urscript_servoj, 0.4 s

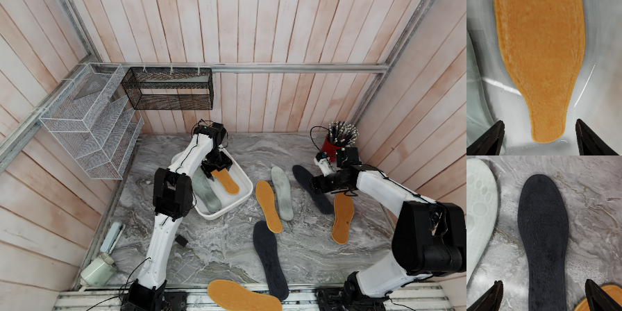R joints -3 96 62 -31 -8 -18, 386 -302 77, 43 13 -89, 28 -96 0, 86. L joints -20 145 138 -79 9 -51, 459 109 56, 0 -16 -99, 52 -84 14, 75. Camera -51 61 801, 63 -1 -77, -2 -100 0
servoj([-0.0573, 1.6668, 1.0789, -0.5379, -0.1460, -0.3099]) # right
rq_move(25) # right
servoj([-0.3559, 2.5270, 2.4011, -1.3866, 0.1593, -0.8940]) # left
rq_move(56) # left

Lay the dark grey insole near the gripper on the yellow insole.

rq_move(22) # right
servoj([-0.3547, 2.1913, 2.1401, -1.3232, 0.1412, -0.8713]) # left
rq_move(55) # left
